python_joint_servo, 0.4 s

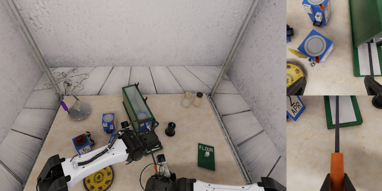R joints 76 68 38 -38 35 59, 151 -91 96, 63 17 -76, 20 -98 -5, 20. L joints -59 102 87 -66 -37 -76, 273 48 162, 58 20 -79, 34 -94 1, 94. Camera -75 5 863, 69 -4 -72, -4 -100 2
right.servo_j([1.331, 1.192, 0.668, -0.661, 0.613, 1.026])
right.gripper.move(0.020)
left.servo_j([-1.029, 1.785, 1.524, -1.154, -0.639, -1.325])
left.gripper.move(0.094)

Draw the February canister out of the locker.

right.servo_j([1.465, 1.171, 0.730, -0.925, 0.631, 1.253])
right.gripper.move(0.000)
